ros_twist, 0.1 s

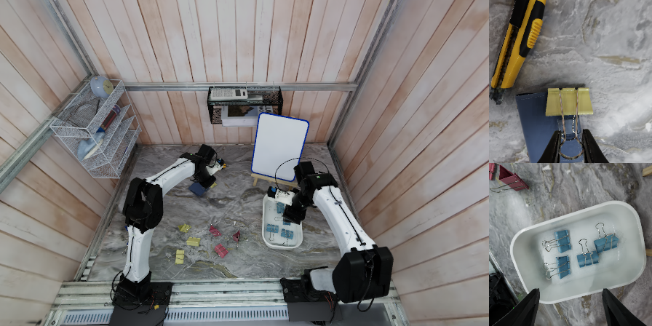R 240 -234 158, 10 25 -96, 93 -38 -1, 70. L 450 107 55, 27 -6 -96, -69 -71 -15, 20. Camera -115 -60 895, 63 -1 -78, -2 -100 0

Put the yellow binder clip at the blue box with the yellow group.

right_twist: {linear: {x: 0.000, y: 0.000, z: 0.000}, angular: {x: 0.00, y: 0.00, z: 0.00}}
right_gripper: {position: 0.070}
left_twist: {linear: {x: 0.000, y: 0.000, z: -0.005}, angular: {x: 0.00, y: 0.00, z: 0.00}}
left_gripper: {position: 0.000}
